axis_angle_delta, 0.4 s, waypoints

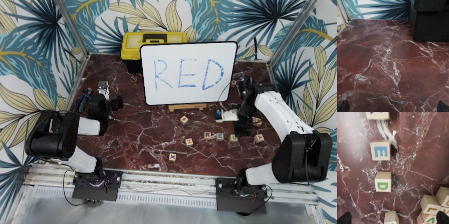R 240 -281 111, -3 -1 -100, 100 -4 -2, 93. L 381 318 85, 91 10 -39, 10 -99 -2, 93. Camera -116 2 841, 49 2 -87, 6 -100 1

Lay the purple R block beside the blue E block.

right position: 0.0 0.1 1.1; rotation: 0.33 -0.70 0.64 1.4; gripper: 9.3
left position: 0.0 0.0 0.0
